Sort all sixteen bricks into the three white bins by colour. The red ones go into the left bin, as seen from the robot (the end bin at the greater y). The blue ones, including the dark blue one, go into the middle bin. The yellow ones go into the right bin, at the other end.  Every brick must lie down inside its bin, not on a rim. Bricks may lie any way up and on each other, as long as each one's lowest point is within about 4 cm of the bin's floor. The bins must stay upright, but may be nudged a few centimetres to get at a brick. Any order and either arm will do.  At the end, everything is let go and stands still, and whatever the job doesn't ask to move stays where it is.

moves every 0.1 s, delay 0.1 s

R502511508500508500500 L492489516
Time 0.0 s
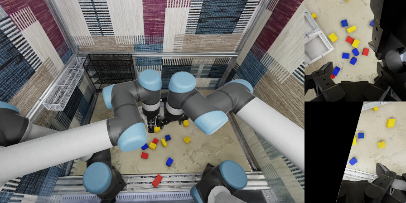C551 R521640329499600504597500525085 L498644333500600500500500400085

R504522515500516500500 L484479531
R506543521499530500500 L473466549500500499500
R506555521498537501500 L469461555500500498500
R506564519498544501466 L466456558500500496500
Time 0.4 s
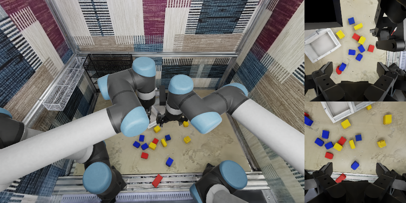C551 R523652335500600504600501495085 L491634348502600500500500400085

R506564518498544501466 L465455557500499495500
R506565515498544500469 L465455553500499494500
R506566515498544500485 L465455552499499493500
R505566513498544500500 L465454548499500492500
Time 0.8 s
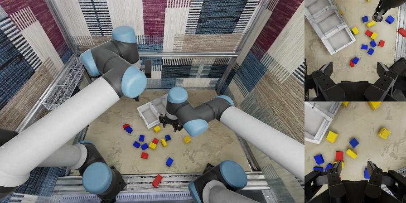C551 R524671341500600503586502450051 L481619366508600501501501400085

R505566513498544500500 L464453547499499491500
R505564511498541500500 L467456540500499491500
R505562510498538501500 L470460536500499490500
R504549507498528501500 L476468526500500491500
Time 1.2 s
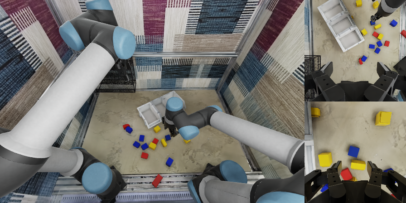C551 R525694346500600501549501413051 L469602382520598501502500400085

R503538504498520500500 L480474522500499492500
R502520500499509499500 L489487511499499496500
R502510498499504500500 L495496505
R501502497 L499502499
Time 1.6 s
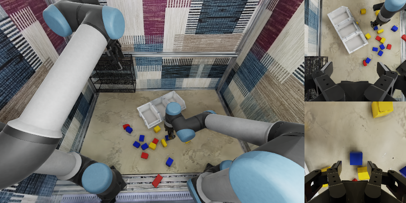C551 R526705349500600501528500404051 L463593389528596501502500400085

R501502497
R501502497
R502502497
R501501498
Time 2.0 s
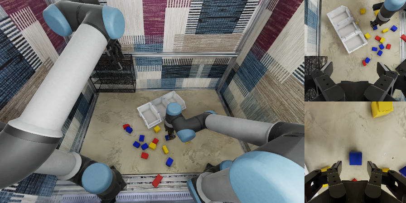C551 R526706348500600500528500404051 L462593389528596501502500400085

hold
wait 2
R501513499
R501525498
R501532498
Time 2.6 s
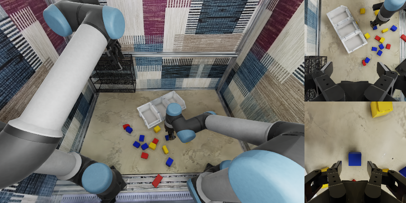C551 R526708348500600500528500404051 L462594389528596501502500400085

R501529499
R500520500
R500513500
R500502500500499499460
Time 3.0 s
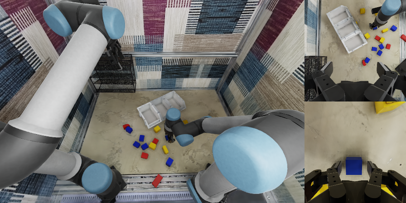C551 R527717348500600500528500404051 L462594389528596500502500400085

R500498500500499499460
R500496500500499500460
R500498501500500500467
R500499501500500500470
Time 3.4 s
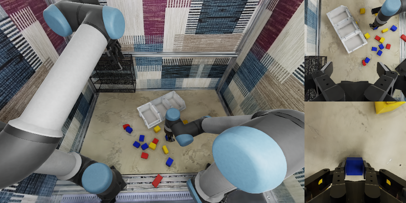C551 R527717347500600500528499404030 L462594389528596500502500400085

R500500501500500500470
R499500501500500500470
hold
hold
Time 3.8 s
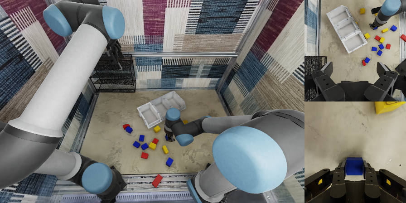C551 R527717347500600499528499404030 L462594389528596500502500400085

hold
hold
R499486515500498500490
R498472529500496500490
R496460553501493501490
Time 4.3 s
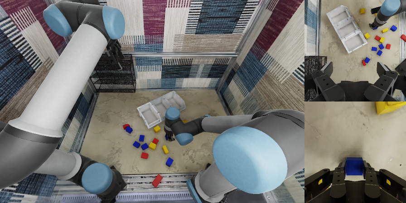C551 R526713352501600499530499405030 L462594389528596500502500400085

R495460565501492501490
R494463576501491500490
R494466577500490500490
R495476579500490500490
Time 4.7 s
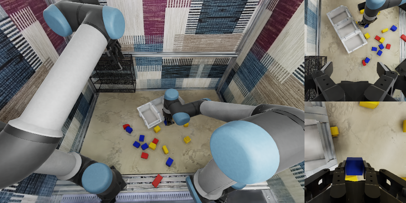C551 R525701373500600500539500408030 L462594389528596500502500400085

R496482581500489500490
R499507568500492500490
R502525554500493500490
R505544529499497500490
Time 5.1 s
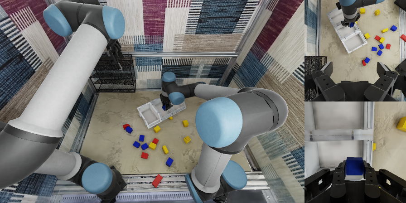C551 R524697399500600500550500413029 L462594389528596500502500400085

R505547515
R504539503
R503529501
R502514500500500500514
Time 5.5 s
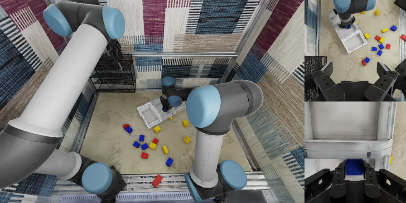C551 R525712405500600500552500414029 L462594389528596500502500400085

R502509499500500500510
R501503499500500500510
R501502499
hold
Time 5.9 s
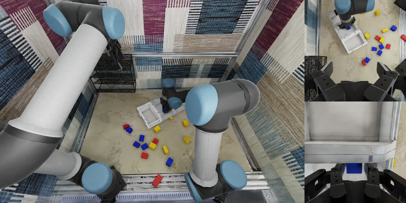C551 R525715405500600500552500414040 L462594389528596500502500400085

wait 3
R498481498
R497461496500498500500
R501448489500482500500
R506451482501466500500
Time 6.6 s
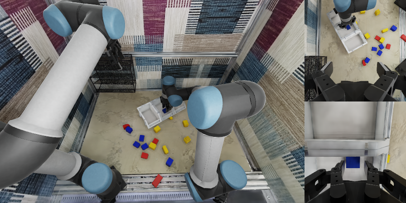C551 R525705404500600499556499417040 L462594389528596500502500400085

R512467477501451500500
R515480475501447500500
R518496475500444500500
R518500475500445500500
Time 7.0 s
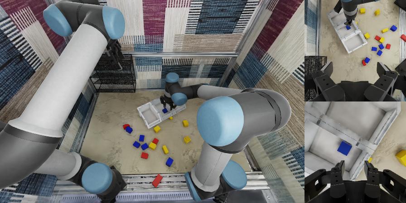C551 R529697396500600500591500459040 L462594389528596500502500400085

R519509475500445500500
R519512476500446500500
R517521480501454500500
R513525484501463500500
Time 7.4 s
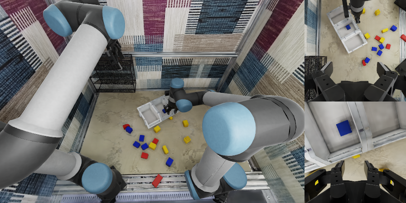C551 R537701386500600499595500533040 L462594389528596500502500400085

R507518492501481500500
R503507497500492500500
hold
hold
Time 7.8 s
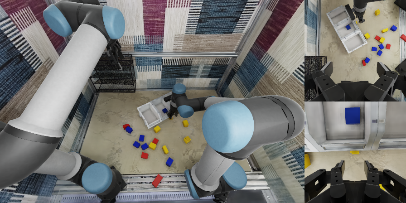C551 R538706384500600500588500548040 L462594389528596500502500400085

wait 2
R500513501
R499528501
R499536501
R500533500
R499521502
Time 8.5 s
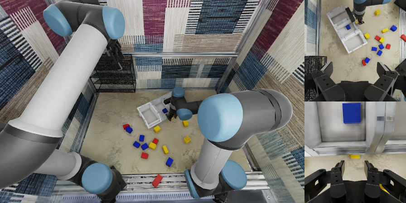C551 R538716384500600500588500548040 L462594389528596500502500400085

R497512504
R496503506
R495501506
R497499504500499500460
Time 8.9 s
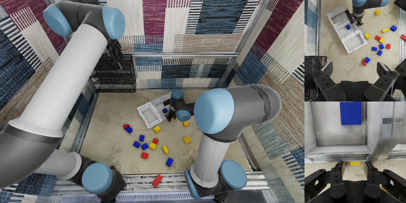C551 R537719386500600500588500548040 L462594389528596500502500400085

R498498502500499500460
R499498500500499500463
R499498500500500500478
R499499500500500500478
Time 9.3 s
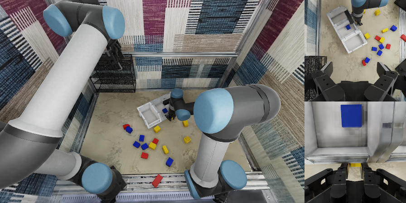C551 R537719386500600500587500548022 L462594389528596500502500400085

R499499501500500500478
hold
hold
hold
hold
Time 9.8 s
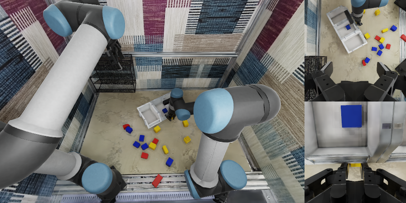C551 R537718387500600500588500548022 L462594389528596500502500400085

R506496489
R513493478
R517477476500503500490
R516465482500507500490
R515451504500522500490
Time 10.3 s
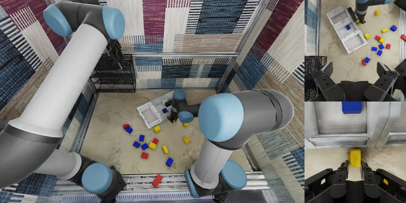C551 R541714380500600500588500547022 L462594389528596500502500400085

R514449519500536500490
R511458539500547500490
R508469544501549500490
R506485551500550500490
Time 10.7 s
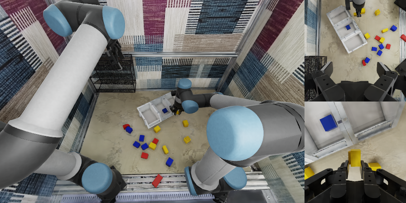C551 R545697388500600500600500505022 L462594389528596500502500400085

R505491552500550500490
R504505554500550500490
R503512554500550500490
R503530550500545500490
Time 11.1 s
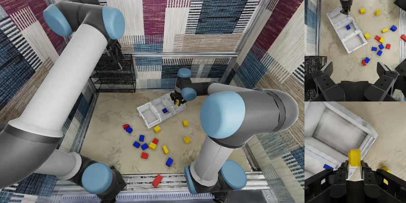C551 R547696409500600500580500439022 L462594389528596500502500400085

R502540545500539500490
R502547528500524500490
R501544515500514500490
R502533504499504500490
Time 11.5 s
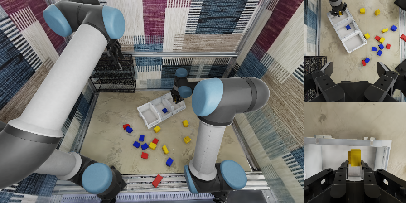C551 R547708421500600500554500416022 L462594389528596500502500400085

R501524501
R501513499499500500514
R501509499500500500510
R501504499500500500510
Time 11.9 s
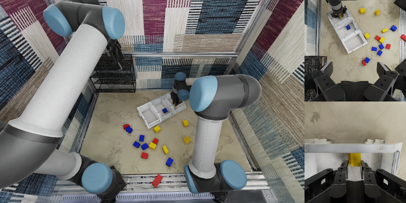C551 R547716422500600500552500414029 L462594389528596500502500400085

R501503499
R501502499
R501502499
R501502499
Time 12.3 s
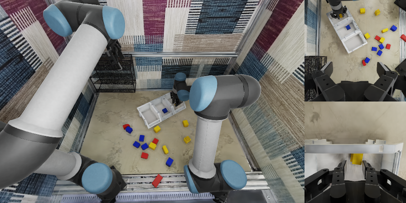C551 R547716422500600500552500414032 L462594389528596500502500400085

R501502499
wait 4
R500483499
R500465499
R502448484
R505443470
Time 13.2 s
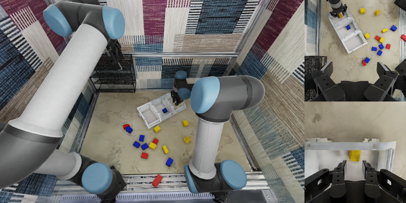C551 R547707420500600499552499414032 L462594389528596500502500400085

R509454448
R511467438
R512485428501501500519
R511491428501501500519
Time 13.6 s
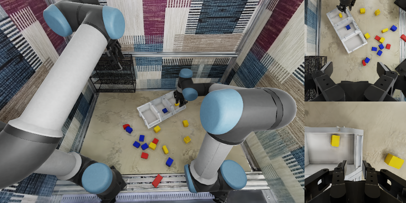C551 R550695402500600499552499414033 L462594389528596500502500400085

R512499426500501500517
R512502427
R512507427
R512509428
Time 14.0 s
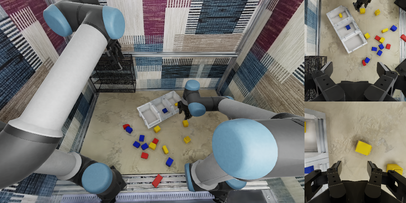C551 R554696375500600499551499414051 L462594389528596500502500400085

R512513429501501500500
R511514432
R508515447
R506514461
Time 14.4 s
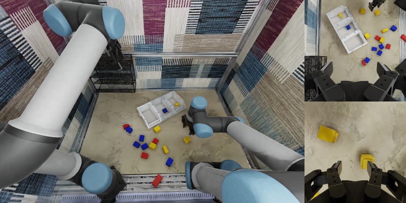C551 R558700350500600499550499413051 L462594389528596500502500400085

R503509482
R502503493
R500499501
hold
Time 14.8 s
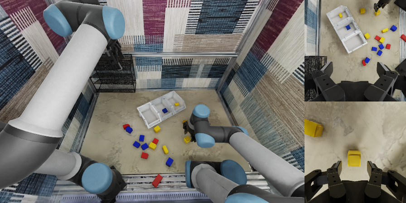C551 R559704343500600500550500413051 L462594389528596500502500400085

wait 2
R500510501
R500521500
R500528500
R500526499
R500518499
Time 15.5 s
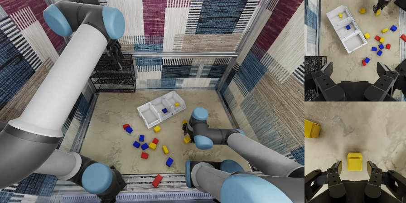C551 R559710343500600500550500413051 L462594389528596500502500400085

R500511498
R500502499500501500460
R500498499500501500460
R500497499500501500460
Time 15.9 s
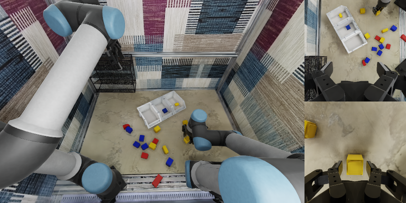C551 R559713343500600500549500413032 L462594389528596500502500400085

R500499500500500500468
R500500500500500500470
R500500500500500500470
R500500500500500500470
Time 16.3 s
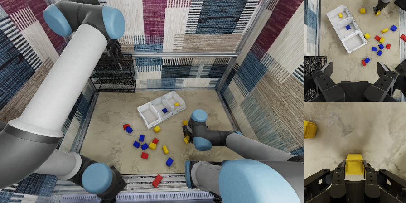C551 R559713343500600500549500413030 L462594389528596500502500400085

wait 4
R498489514
R496479529
R492470552
R490471563
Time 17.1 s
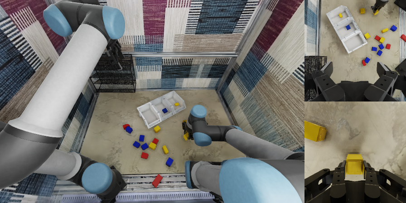C551 R558707352500600500549500413030 L462594389528596500502500400085

R488472572
R488475572500499500490
R488478573
R488480574
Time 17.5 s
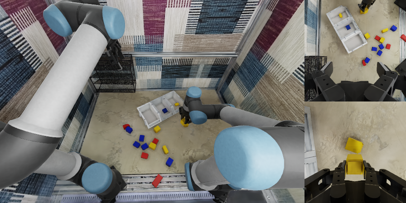C551 R555699374500600500550500413030 L462594389528596500502500400085

R488484575
R488487576500499500490
R487493576
R487497576
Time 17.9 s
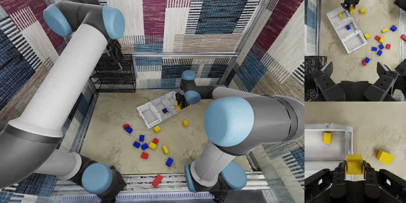C551 R551693402500600500550500414030 L462594389528596500502500400085

R488510570499499500490
R489520565
R492533543
R495538526
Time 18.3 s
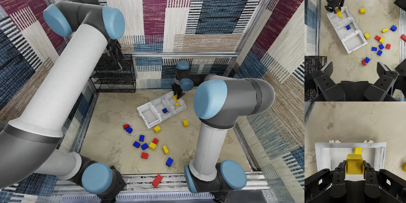C551 R548697426500600500551500414030 L462594389528596500502500400085

R498533508
R498524504
R498512500500499500514
R499508499500499500510
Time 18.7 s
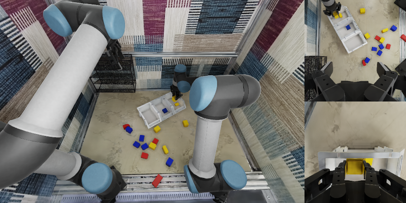C551 R547707431500600500551500414030 L462594389528596500502500400085

R499504499500500500510
R499503499
R499503499
R499502499
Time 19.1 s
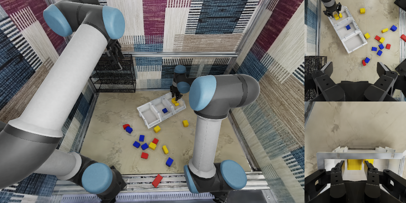C551 R547708431500600500551500414040 L462594389528596500502500400085

R499502499
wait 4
R502487493500496500500
R504473487500492500500
R511468465500478500500
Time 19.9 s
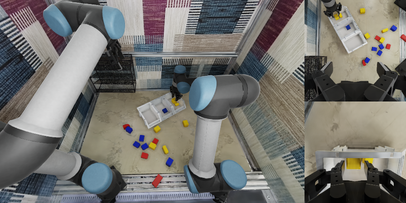C551 R547706429500600500554500416040 L462594389528596500502500400085

R516473449500467500500
R520485434500458500511
R521491435501457500511
R521501434501457500510
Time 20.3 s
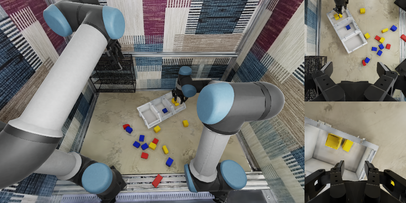C551 R552698408500600499586499449050 L462594389528596500502500400085

R522504434501457501500
R520510436500459500500
R520512439500461500500
R515514454501470500500
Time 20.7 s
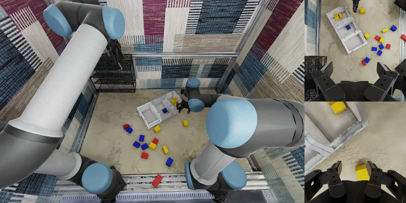C551 R559701387500600499600500493051 L462594389528596500502500400085

R512513466501478500500
R506507485501490500500
R503502494500496500500
R501498502
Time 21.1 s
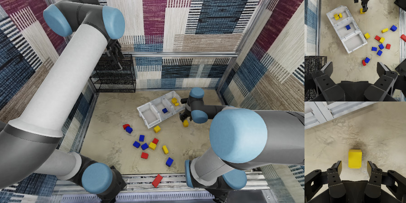C551 R562706375500600500598500519051 L462594389528596500502500400085

R501498502
R501498502
R501498502
R500499501
R500499501
hold
R500510501
R500521501
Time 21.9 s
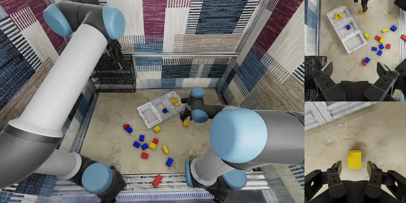C551 R562706376500600500598500518051 L462594389528596500502500400085

R500528500
R500527499
R500519498
R500513498
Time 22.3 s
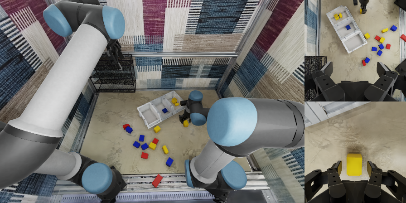C551 R562714376500600500598500518051 L462594389528596500502500400085

R500503498500501500460
R500500498500501500460
R500498498500501500460
R500500498499500500468
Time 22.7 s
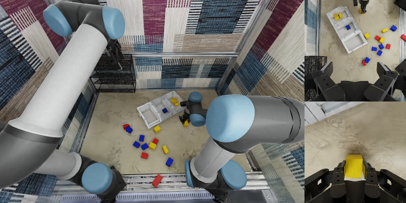C551 R562715376500600501599500517031 L462594389528596500502500400085

R500501498499500500470
R500501499499500500470
R500501499500500500470
hold
